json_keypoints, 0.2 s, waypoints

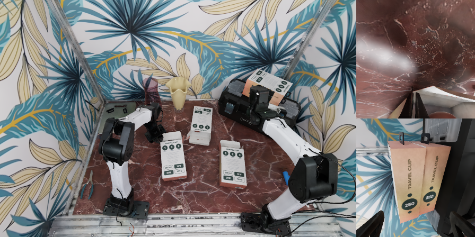R 492 -286 278, 82 -45 -35, -30 18 -94, 89. L 336 204 46, -7 -24 -97, 61 -78 15, 2. Camera -135 55 883, 61 6 -79, 10 -100 0
{"right": {"points": [393.1, -232.4, 320.4, 508.2, -296.0, 329.1, 475.3, -276.1, 227.2]}, "left": {"points": [344.1, 232.8, 162.7, 342.4, 195.6, 48.1, 328.9, 212.9, 44.8]}}

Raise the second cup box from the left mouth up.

{"right": {"points": [393.1, -232.4, 320.5, 508.3, -296.1, 329.6, 475.2, -276.0, 226.8]}, "left": {"points": [320.4, 231.5, 205.1, 341.5, 184.8, 96.1, 331.6, 202.1, 88.8]}}
